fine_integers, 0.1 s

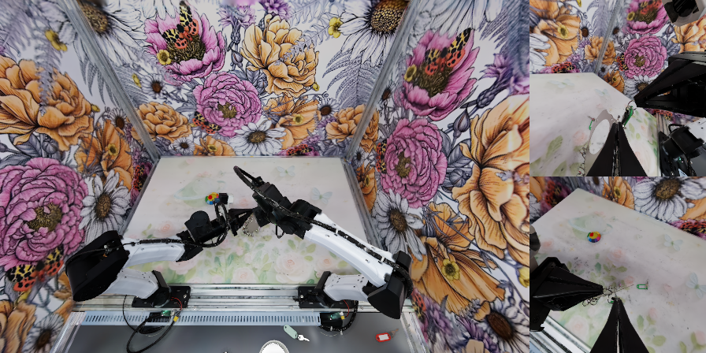R 239 -68 249, 61 35 -71, 50 -86 1, 2. L 242 -21 211, 50 -87 -2, -78 -46 43, 2. Camera -149 -83 875, 65 1 -76, 0 -100 0
23855,-6775,24867,-26492,-7218,-10884,167,24198,-2057,21111,16655,-5190,12613,243

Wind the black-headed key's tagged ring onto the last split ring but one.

23901,-6874,24939,-26581,-7169,-10887,0,24129,-2047,20894,16671,-5284,12531,0
